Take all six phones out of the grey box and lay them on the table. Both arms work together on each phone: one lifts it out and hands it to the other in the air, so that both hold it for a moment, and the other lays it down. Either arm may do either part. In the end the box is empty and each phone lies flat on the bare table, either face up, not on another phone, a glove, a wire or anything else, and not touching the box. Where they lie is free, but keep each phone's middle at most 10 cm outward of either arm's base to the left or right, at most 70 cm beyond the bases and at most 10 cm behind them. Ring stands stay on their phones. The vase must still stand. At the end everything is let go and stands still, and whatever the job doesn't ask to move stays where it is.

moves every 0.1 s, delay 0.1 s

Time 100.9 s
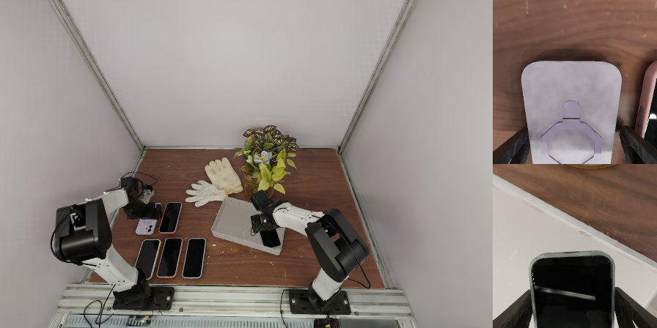C549 R517715346499597525598496518076 L386716360502598517600498498087

R489421505508501513490 L513442509505502481507
R483437495508502520490 L526448505504503477500
R477456487506503525490 L537453501504503475500
R475471491505503522490 L531462502505503481500
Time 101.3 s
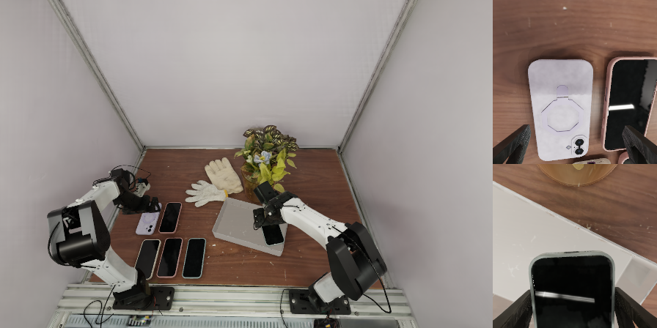C549 R517700344490595528599506515076 L391705360521597515598479498093

R469477494505503523490 L534463502506502483500
R460473500508503525490 L536461504507501484500
R455469502510503527490 L541459505508501483500
R450463503511503529490 L544458503507501482500
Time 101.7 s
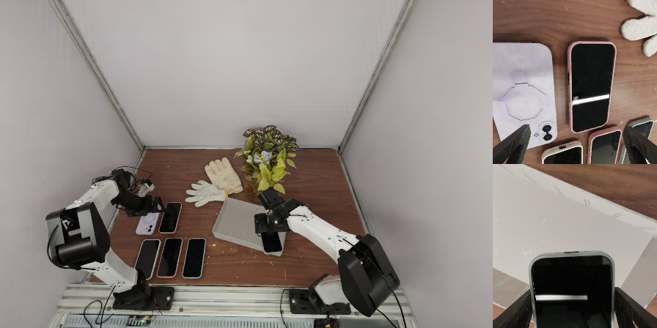C549 R515701336480595524598518509076 L401700356536592511593464497093

R449460506511504530490 L545460501506500481500
R449459507511504531490 L545461499506499481500
R451457508511504531490 L546462496505499481500
R453454509511504532490 L546463493505499480500
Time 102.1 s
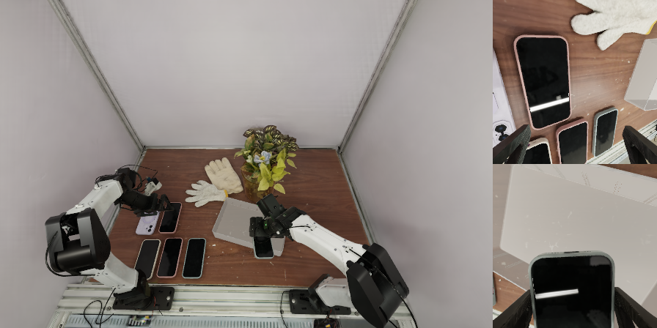C549 R507700333466590527594534504076 L414693353551586510586449496093

R453451510511504532490 L546463493504499480500
R459453513511502527490 L533469498505498484500
R460452511512502527490 L533468498505498484500
R460451509512502528490 L535467495505498484500
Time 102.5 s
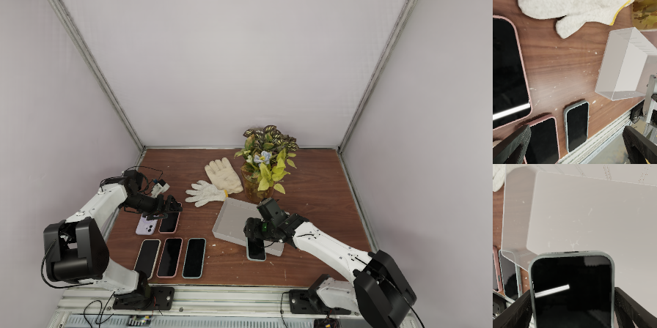C549 R502698332456585529589546500076 L424689348561578508579439497093

R460449505512502531490 L542465492505500482500
R462448507512501528490 L533467498507499485500
R463446509512501528490 L532467498507499484500
R462444508512501529490 L534467497507498483500
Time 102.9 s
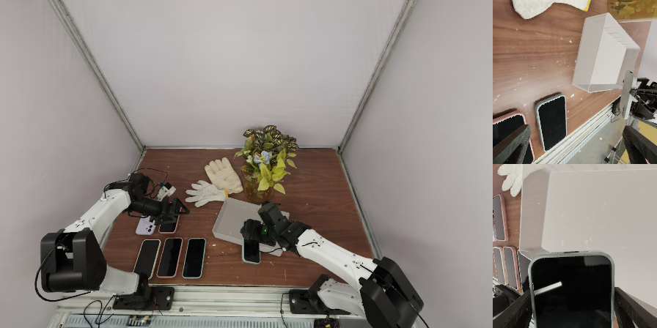C549 R498696330446578533581558495076 L434684343571570506570429499093

R462443506512502531490 L541464492506499481500
R465444506512501529490 L533466496507499484500
R466440507512501531490 L532465497507499482500
R466437508513502533490 L534466495507499480500
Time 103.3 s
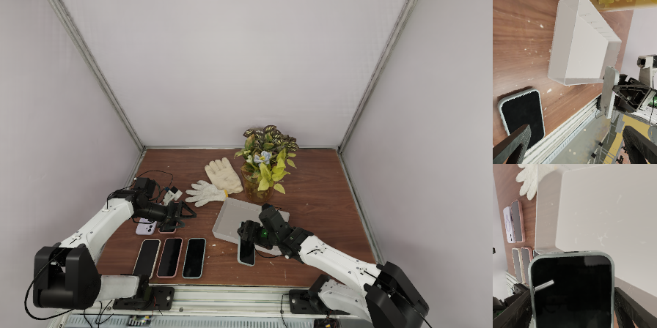C549 R495695328439571535574567492076 L443681337578562504562422501093

R466436506513502534490 L538466491506500479500
R467433506513502536490 L540462490507500477500
R470433508513501532490 L529464500508499481500
R471430508514501534490 L530463498507500479500
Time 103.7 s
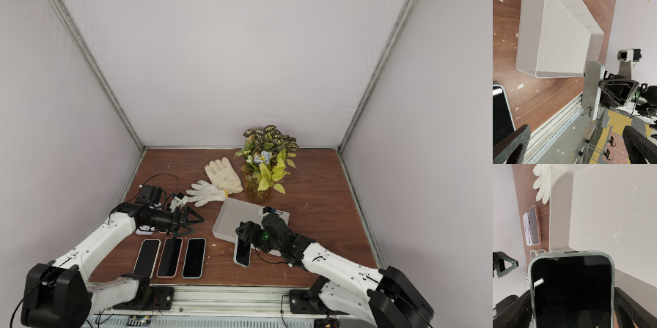C549 R493693327431561539562577488076 L453679329586551503551414503093

R472431508514499530490 L521465505508500483500
R474433506514499528490 L520467502508501484500
R476430507514500532490 L524464499509501480500
R478428506514502538490 L532465490509502475500
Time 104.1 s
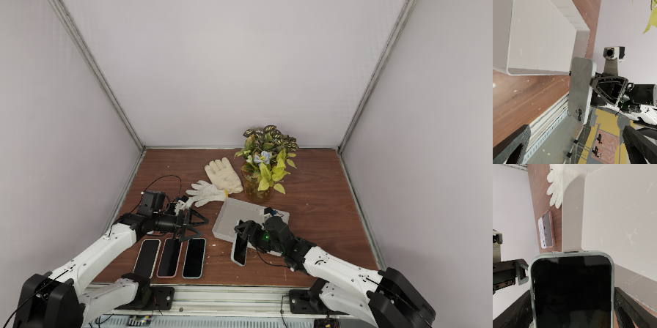C549 R490690328426551543551585487076 L459677327592540504539408507093

R480428506514503542490 L535464486508502471500
R479427506515501537490 L526458497510501475500
R479425507516499531490 L516452508513500480500
R480425507516498526490 L509452512515500485500
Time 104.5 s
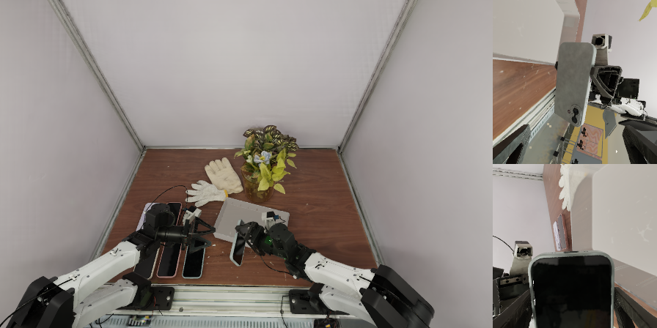C549 R490689328421538548535593484076 L467678321597524502524404511093

R482428505516500530490 L514459503513501482500
R484433504515501532490 L518467495510502481500
R485435503514501533490 L521470490509502480500
R487432504515501529490 L520462497512499482500
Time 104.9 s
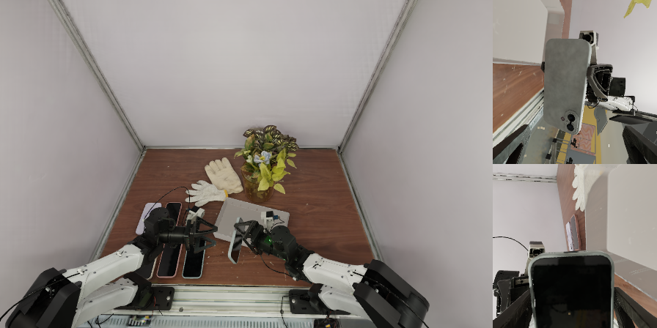C549 R488688328418530549526595484076 L470678319599517500517402513093

R487426505517500527490 L514455504516498484500
R488427504517500524490 L508456508516497487500
R489434502515499521490 L508463506513498489500
R490441501514499518490 L512468504511499491500
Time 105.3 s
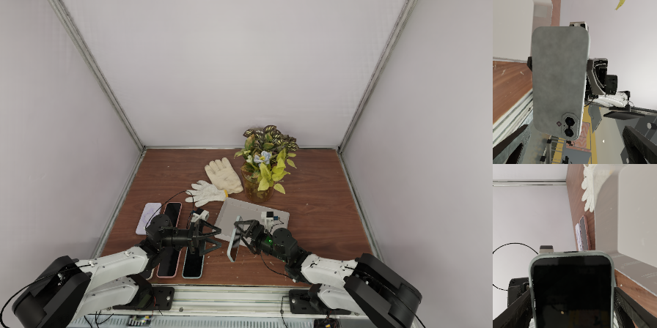C549 R487685329417522551517597486076 L474675317600509501509401511093

R490443501514499517490 L515471503511499492500
R491444502514499517490 L516470506511499492500
R493448503513500515490 L516468508512498492500
R495456504511500513490 L515465510512498491500
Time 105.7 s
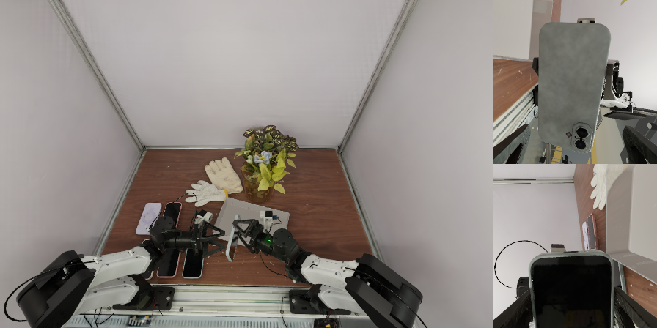C549 R486678329416514552510599491076 L477677316599511500510401512093

R497468502508500510490 L514463510513498490500
R499481501505500506490 L513466510512498490500
R500491500503500503490 L512468509512499490500
R500495500 L513469508512499491500
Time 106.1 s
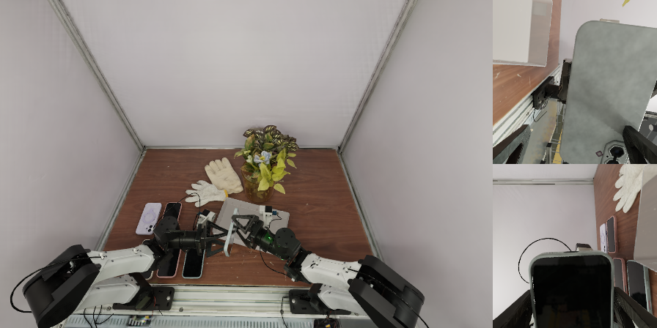C549 R485671330416505554503600497076 L480677317600510502510401510093

R499496499 L512470505511500491500
R498497497 L510470504510501492500
R497497496501497501490 L509471503509501493500
R497498496 L508472503508501493500
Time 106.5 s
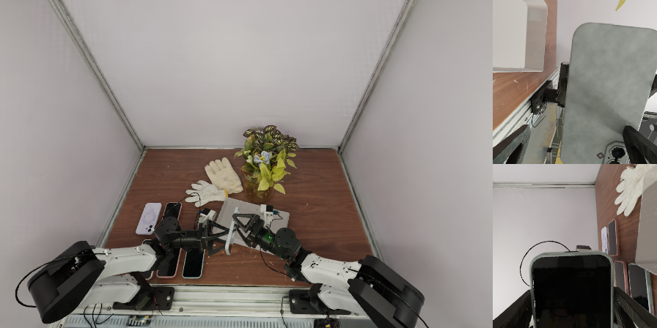C549 R486671331416504555503600498076 L481676318600508503508401508094

R497499496 L508473503508501493500
R497500496 L508473502508502493500
R498502497 L507476502507501494500
R498506497499498498490 L504481502506501495500
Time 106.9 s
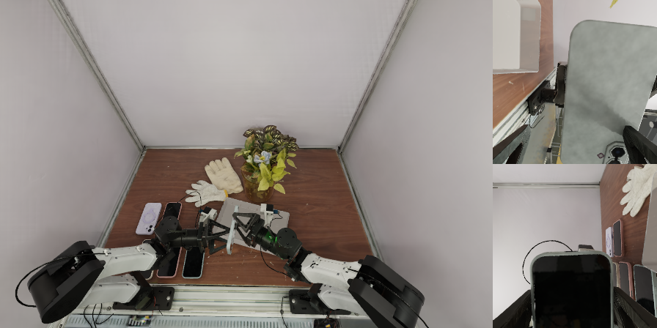C549 R486668331416500555500600500076 L482674318600506502506400506094

R498510497498498497490 L502484503505500496500
R498511498498499496490 L502485503505500496500
R498511498497499496490 L501486503504499496500
R499512499497499496490 L501489503504499497500
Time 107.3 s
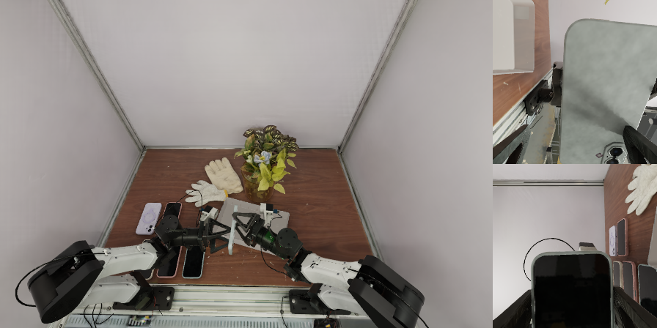C549 R485667330415498553498600501076 L483671318600504501504400504094

R500512500497500496490 L500492502503499498500
R501511502498501496490 L499495501
R501509503498502497490 L499496501
R503503504499503499490
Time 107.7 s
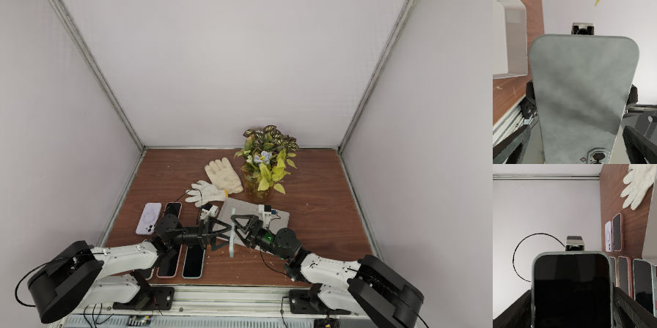C549 R484671329413504550503600498076 L483668319600501502501400501094

R504496506501504501490 L498505499
R504497505501504501490 L498504499
R504497504501503501490 L498504498
R504497504501503501490 L498504498
R503497504501503501490 L498504498
R503497504 L499505498
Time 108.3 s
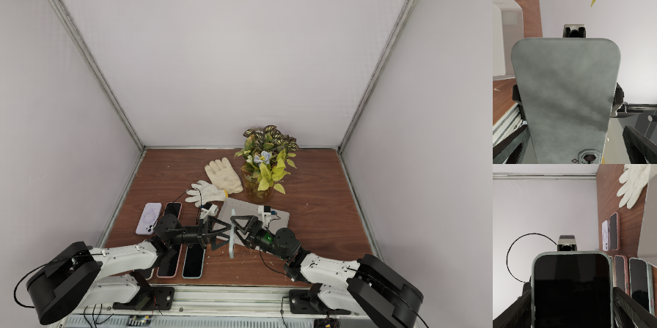C549 R484671329414503551503600498076 L483668319600501503501400500094

R502498503 L499505499
R501498501 L499505499
R500497499 L500504499
R500497499 L500504499
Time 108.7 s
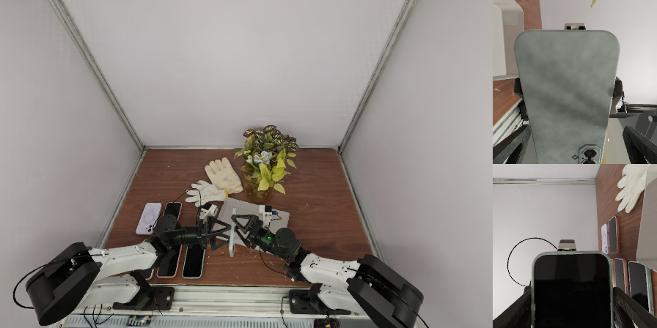C549 R485671330415504553503600498076 L483669319600502503502400500094

R500497499 L500503500
R500497498 L500503500
R499498498 L500502500
R499498498 L500502500
R499499498 L500502500
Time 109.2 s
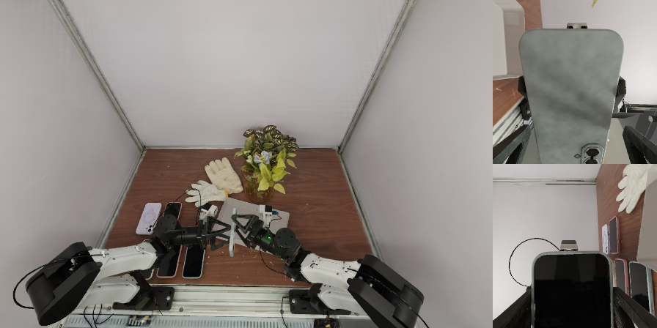C549 R485671330415503553503600498076 L483669318600502503502400501094

L501502499
L501502499
L500502500
L500502501
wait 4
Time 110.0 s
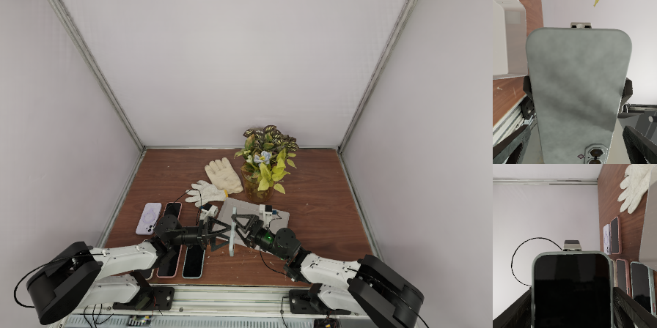C549 R485670330415502553502600499076 L483669318600502503502400501094

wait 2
L502500503501494499500
L504500505501489499500
L504500508502485499500
L503496510503487499500
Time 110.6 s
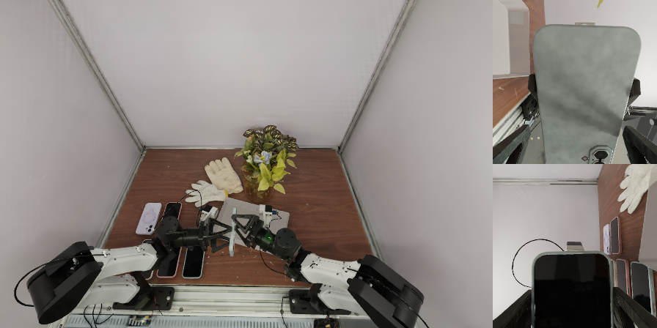C549 R485670330415502553502600499076 L484671318600504505503400502094

L501492511503490498500
L500492509503493498500
L500493505502495498500
L500493503502497498500
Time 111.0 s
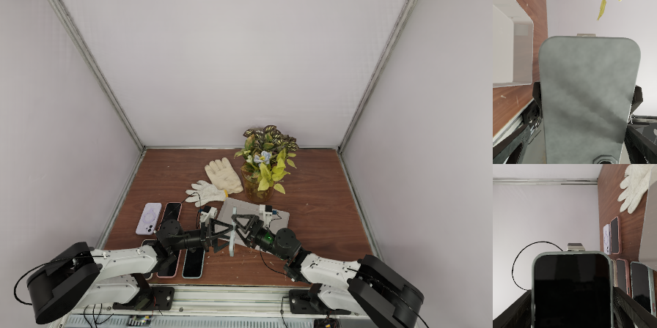C549 R485670330415502553502600499076 L485671320599504514504400501094

L500493503502498498500
L500493502502498498500
L500493502502498498500
L500493501502499498500
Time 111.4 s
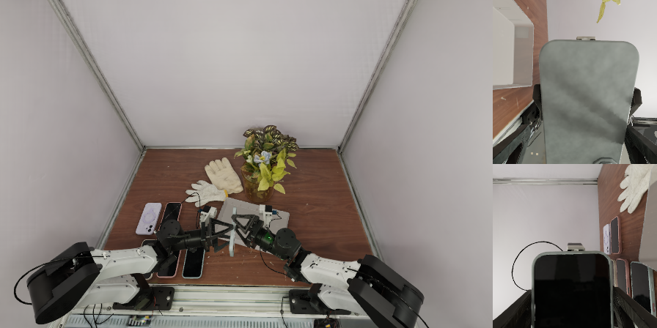C549 R485670330415502553502600499076 L485671320599503515503400501094

L500494501
L500496500
L501497500
L501497500
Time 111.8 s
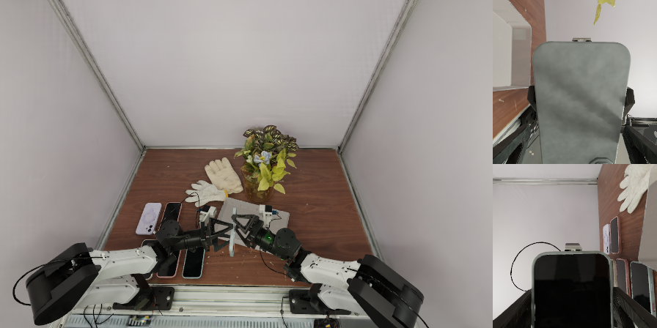C549 R485670330415502553502600499076 L485670320599503516503400500094

L500498500
hold
hold
L501499500500500500460
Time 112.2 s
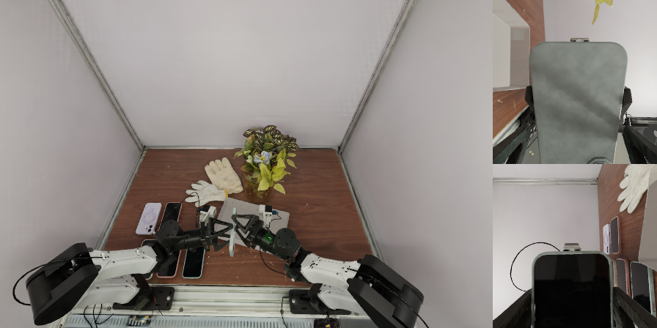C549 R485670330415502553502600499076 L485670320599502516502400500094

L501499500500500500460
L500499500500500500460
L500499500500500500460
L500499500500500500460
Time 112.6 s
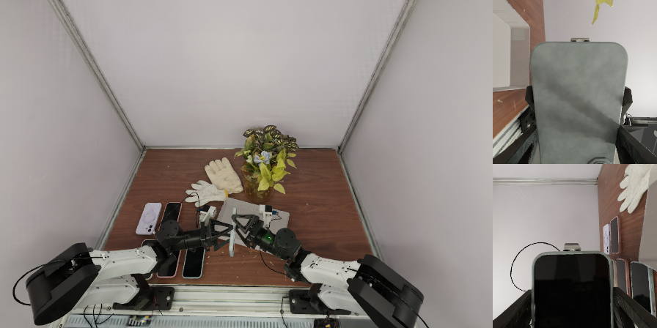C549 R485670330415502553502600499076 L485670320599502516502400500075

hold
hold
R501500500500500500514
R501500500500500500513
R505500498500500500511 L494499499
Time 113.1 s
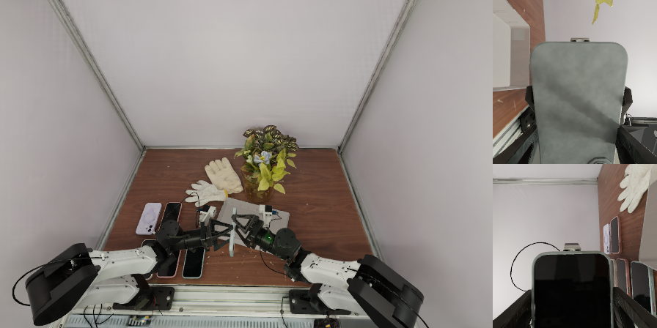C549 R485669330415501553501600499087 L485670320599503516503400500075

R509503495 L487497498
R515504492 L476499500501500502490
R519507491498500498500 L467504501500500506490
R518514493496500496500 L466510505499501514490
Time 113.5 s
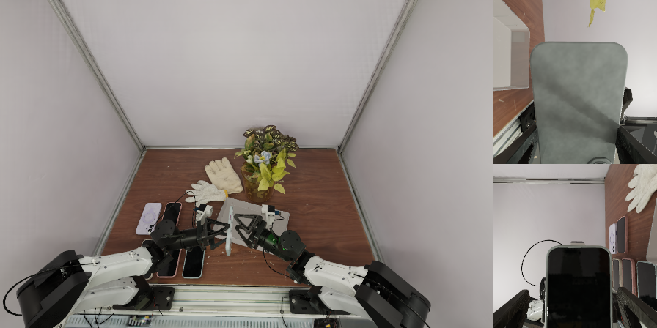C549 R488666328415497552497600503087 L480668321598502518502400499075

R515519496495500494500 L468516506498503520490
R511523500494499493500 L473521512496504525490
R509524502494499493500 L475522517495505526490
R506523502494499494500 L473524519495505525490
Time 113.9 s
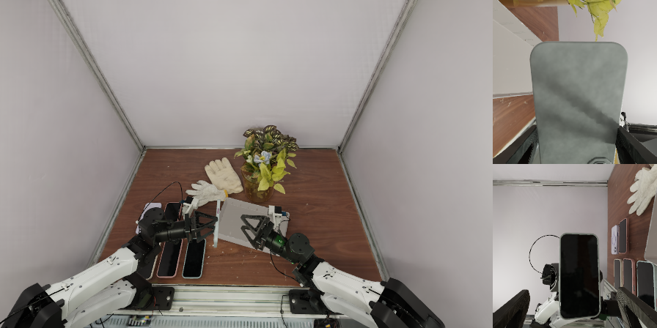C549 R493666327415495553497600504087 L470667328596517522518402496075

R505520501495499494500 L471527519494506523490
R503517500495499495500 L476525512494506518490
R503516501495499495500 L477521511495507516490
R503516500496499496500 L476517512496507514490
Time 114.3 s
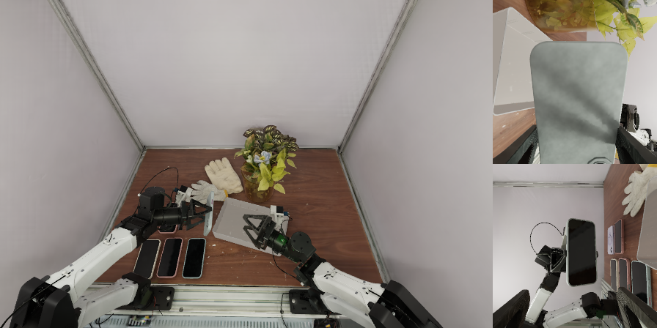C549 R494667328415497553498600502087 L461672339589539524541409499075

R503516501496499496500 L473513519497507514490
R503516500496499496500 L481510510497506509490
R502514500496500496500 L482510509497506509490
R502512500497500497500 L479512511497505510490
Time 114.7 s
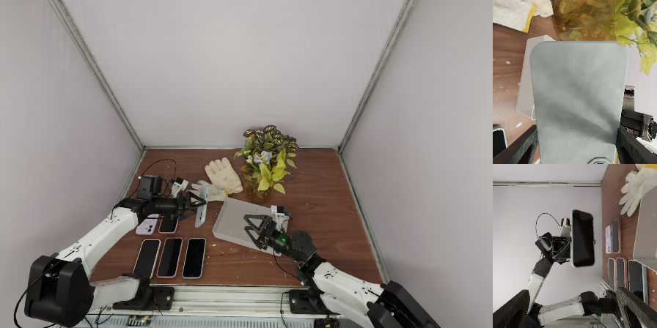C549 R495669328415498552499600501087 L453675347583552522553415498075

R502513500497500497500 L473512522496503512490
R502513500497500497500 L468513527497502514490
R501512501497500497500 L469514525496502514490
R501511501497500497500 L470515522496503514490
